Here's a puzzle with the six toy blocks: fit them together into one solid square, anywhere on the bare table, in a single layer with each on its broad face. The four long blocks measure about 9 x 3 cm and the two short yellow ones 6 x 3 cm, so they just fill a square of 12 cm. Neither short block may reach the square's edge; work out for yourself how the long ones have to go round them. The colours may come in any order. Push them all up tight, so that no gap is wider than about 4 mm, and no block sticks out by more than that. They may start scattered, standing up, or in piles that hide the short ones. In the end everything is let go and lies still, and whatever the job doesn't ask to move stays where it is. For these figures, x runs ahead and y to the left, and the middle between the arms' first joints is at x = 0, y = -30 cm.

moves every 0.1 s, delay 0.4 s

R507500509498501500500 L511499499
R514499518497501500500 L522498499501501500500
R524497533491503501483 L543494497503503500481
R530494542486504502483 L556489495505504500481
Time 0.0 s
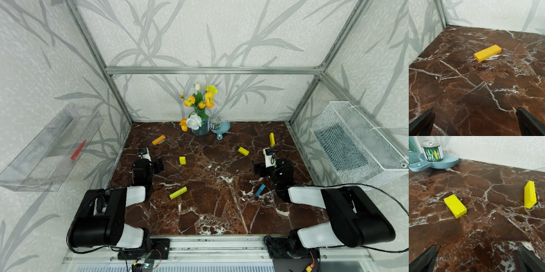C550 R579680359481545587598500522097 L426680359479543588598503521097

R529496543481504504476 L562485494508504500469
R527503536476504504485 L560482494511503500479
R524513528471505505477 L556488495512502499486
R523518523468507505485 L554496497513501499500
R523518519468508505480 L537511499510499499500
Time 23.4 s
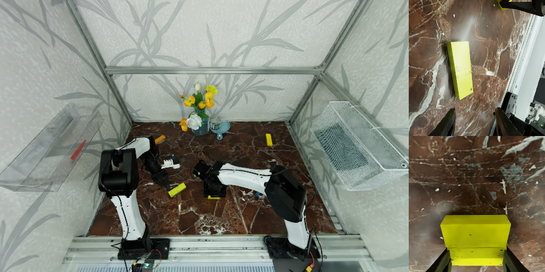C550 R513695316494600500600506495059 L455684323549572451535432435047

R510470508501500500500 L501492498
R521463517502501501500 L502484495
R541464531504501501491 L518478483502505495500
R554464543506501501491 L534474471503508491500
R562470549507500501488 L557475468504514483505
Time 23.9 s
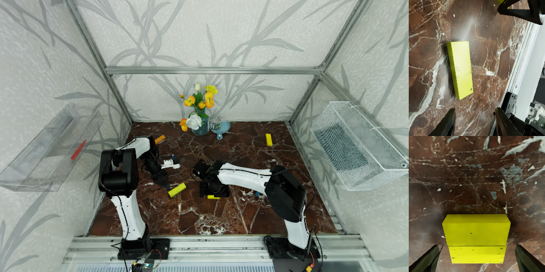C550 R512694317494600500600506495092 L455684323549572451535432435047

R566479547507499499493 L574477473505516477505
R565485545506497498489 L583481485506516472500
R562486545506496499492 L586484492507515469500
R560485547507496500489 L587486500509513467500
R559484549508496500493 L589488509510512466500
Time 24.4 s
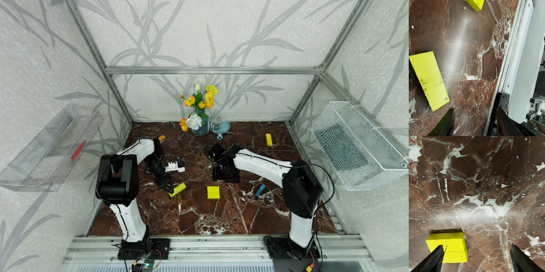C550 R529685333493600505599508487079 L465677316548570448522433429050

R556483553510495501489 L590491514510512465500
R554485556510495501492 L590493515510511465500
R555491556509495500494 L590493517510511464505
R556496555507496499500 L590493518510510464505
R556498553507496499500 L590493521510510463500
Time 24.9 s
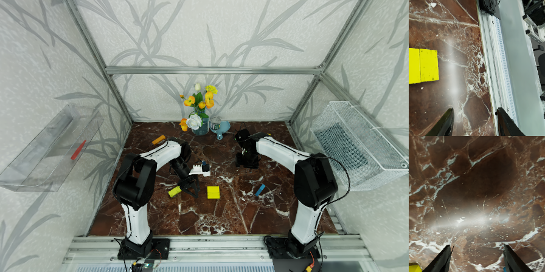C550 R557683351496599509598506483062 L497672312555558440482439423051

R555496554507496499500 L589494520510510463500
R555497553507496500500 L588496521511509463500
R554499553507497500500 L587498520510509463500
R548505545505497500500 L577504519509507466500
R541511538504496501500 L568509519508506469500
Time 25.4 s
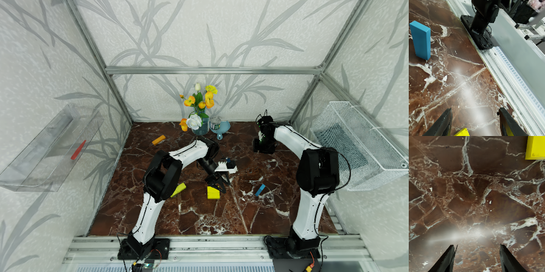C550 R582682374497598519598507481055 L530671318563545437449463423055

R521515522502495501500 L543514512503504479500
R506516510501495502500 L526515507501503486500
R494509503501495502500 L511509503498501491500
R491502504502496502500 L507503501498501493500
R491501503502497502500 L506500500498501494500
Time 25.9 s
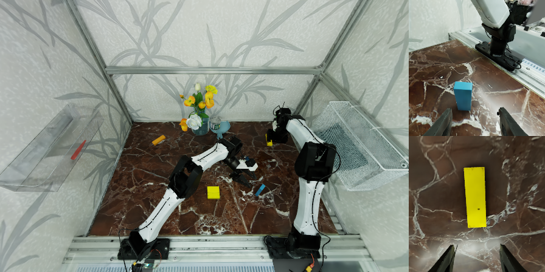C550 R606685394501596527597505478055 L560674325570530435432497426055

R491500503502497503500 L506499500498501494500
R491501502501497503500 L505499500498501495500
R491500502501497503500 L505500500498501495500
R492500502501497502500 L504501499498501496500
R494500501 L504502500498501497500
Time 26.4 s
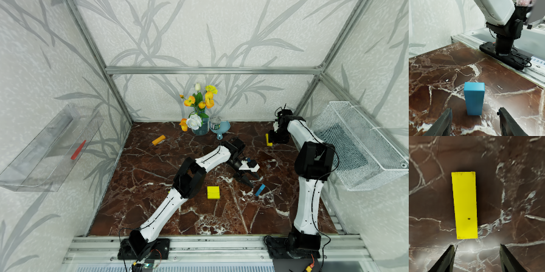C550 R608688394501596526598505480055 L564677326571527435432501427055

R495500501 L503503499
R498498500 L502502499
R500497501
R501497501
R501497500
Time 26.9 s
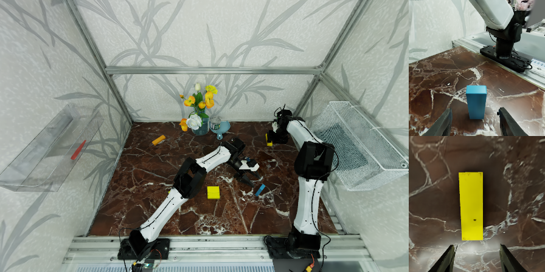C550 R606689395498596527598507482055 L565677326571522434431503427055

R501497500
R501497500
R501497500
R501497500
R501497500
R501497500
R501497500 L504500496501501500500
R501498500 L507502492500502500500
R501498500 L509502490
R501498500 L509503491
R501498500 L508504493500501500500
R501498500 L506505495
R501498500 L506505495
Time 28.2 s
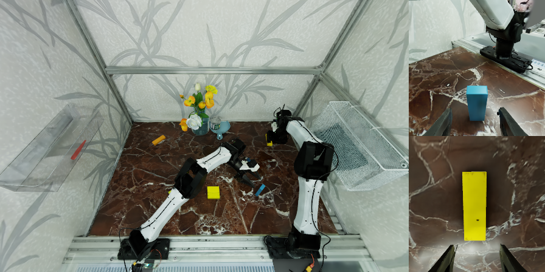C550 R606689395497596527598507483055 L566677326571522433431503428055

R500498500 L506505495
R500498500 L506500495
R500497501 L506495497
R500497501 L506493497503500499500
R500497501 L504492499503500499500
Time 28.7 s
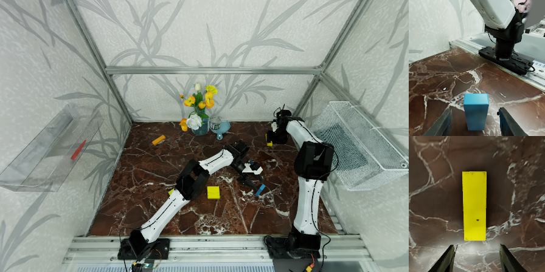C550 R606689395497596527598507483055 L568679323570521432430501429055

R500497501 L503492499503500499500
R500498501 L502492500503500499500
L502492501503500499500
L502492501503500499500
L502492501503500499500
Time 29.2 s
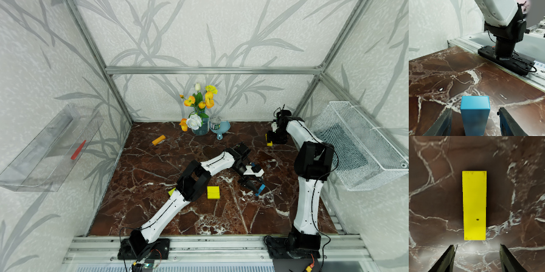C550 R606689395497596527598507483055 L570681321569521431429500429055

L502494501503500499500
L501496500
L501497501
L500497501
L500496501
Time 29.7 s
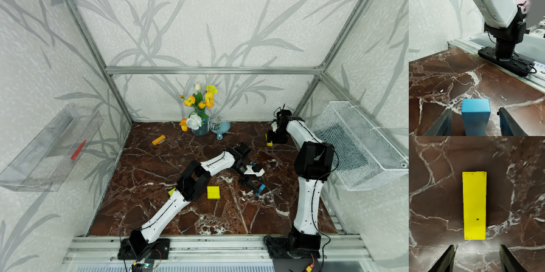C550 R606688395498596527598507483055 L570680321569521431429501429055

L500496501
L500496501
L500496501
L500496500
L500496501
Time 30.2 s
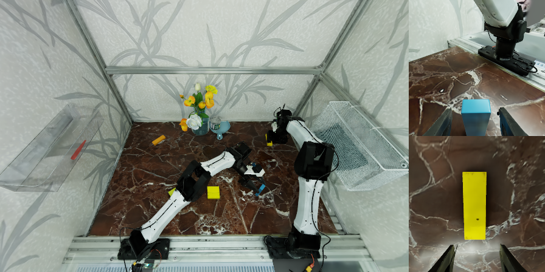C550 R606688395498596527598507483055 L570680321569522431429501429055

L500497500
hold
hold
L500502500
L500502500
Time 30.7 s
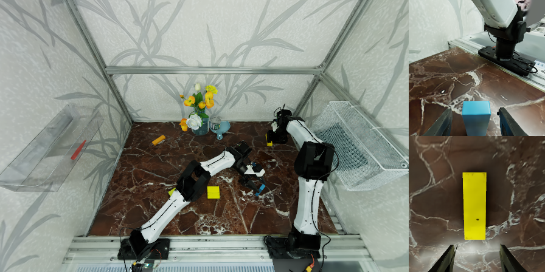C550 R606688395498596527598507483055 L570679321569522432429503429055

L500502500
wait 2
L500502500
L500502500
L500502500
L500502500500500500464
L500502500500500500464
L500493500499500500479
L499484499499500501492
L494476502503497504492
L489469504506494507492
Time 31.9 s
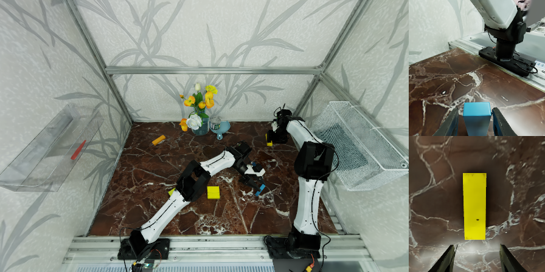C550 R606688395498596528598507483055 L570678321570522432429504429034

L482472507512490513490
L477480510517486519490
L473495515519484523490
L471508518519482527490
L470516520518481529490
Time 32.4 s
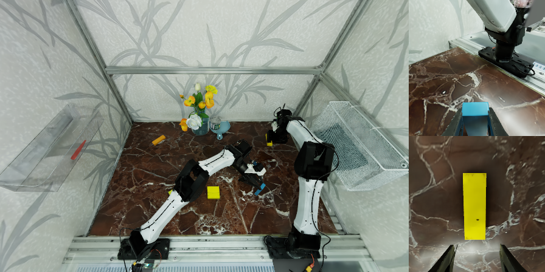C550 R606688395498596528598507483055 L569674321570527434431502428028

L468520519517480531490
L466520517516480532490
L466517516515481533490
L464517515514481534490
L463517513513481535490
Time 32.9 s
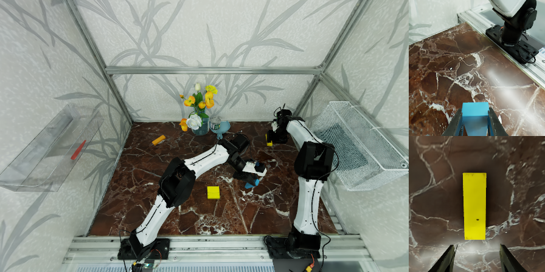C550 R606688395498596528598507483055 L559668324568558456443504418028

L462515514512481535490
L461511515512480534490
L460512516511480535490
L457518514509480537490
L456526513506480539490
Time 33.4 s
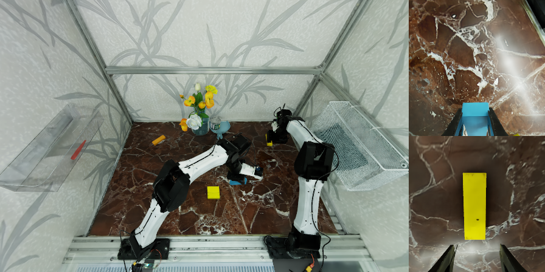C550 R606688395498596528598507483055 L546674329546587481461501408028

L453535510503480542490
L453544508500481541490
L454545505499483538490
L463539501499488528490
L472531498499493520490
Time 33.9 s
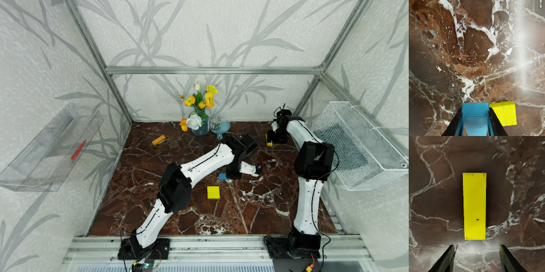C550 R606688395498596528598507483055 L536673334515599501481504402028

L482519498500496512490
L487516498500498509490
L489514498499499508490
L491512499500499507490
L492511499500499506490
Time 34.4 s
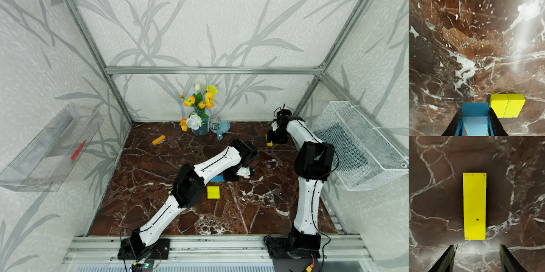C550 R606688395498596528598507483055 L527684336486599501496501400028

L492511499499500506490
L493510498499500506490
L494509498499500505490
L495508498499500504490
L497504499
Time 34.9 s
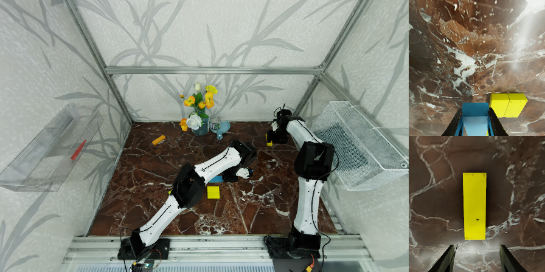C550 R606688395498596528598507483055 L525685336483598501497501400028

L498500499
hold
hold
hold
hold
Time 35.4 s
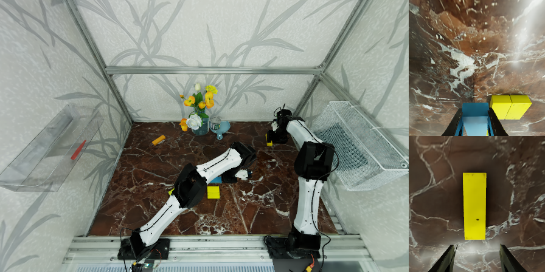C550 R606688395498596528598507483055 L524688336479598501497501400028

hold
R499507503 L501508500499501500490
R498513505 L501515499
R498514505 L501515499499502501490
R499519506 L503515501
R499521506 L505511503
R499520506 L505508503502502497490
R498517505 L505506502502502498490
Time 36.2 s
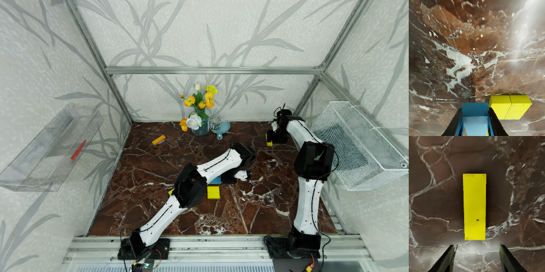C550 R606688396498596528598507483055 L523689335477597500497499400028

R499514505 L505501503502501497490
R499511504 L508496505503501496490
R498511503 L507495504502501497490
R498512502 L506497501502501497490
R498511501 L506498499502501497490
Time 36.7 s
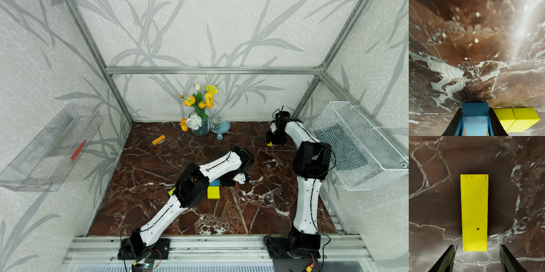C550 R606692397498596527598507483055 L522695334474597498497497400028

R498511501 L505499497502501497490
R498511501 L505500496501501497490
R498510501 L505500496501500497490
R499508500 L505500497
R499504499 L504500497
